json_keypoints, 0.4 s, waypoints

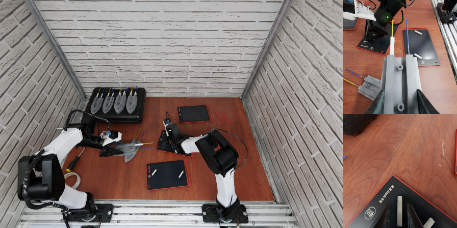R 412 -42 33, 68 32 -66, 42 -91 0, 22. L 256 184 155, 5 -82 -58, -100 -8 1, 42. Camera -134 -58 910, 63 0 -78, 0 -100 1
{"right": {"points": [330.2, -79.5, 111.7, 403.6, -22.7, 32.8, 421.0, -60.5, 32.7]}, "left": {"points": [249.9, 281.8, 224.1, 225.6, 181.5, 155.4, 287.1, 186.3, 154.5]}}

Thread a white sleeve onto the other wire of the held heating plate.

{"right": {"points": [328.6, -79.2, 106.2, 402.5, -23.2, 27.2, 419.7, -61.6, 27.2]}, "left": {"points": [249.8, 281.8, 224.0, 246.4, 183.0, 155.2, 266.3, 184.6, 154.9]}}
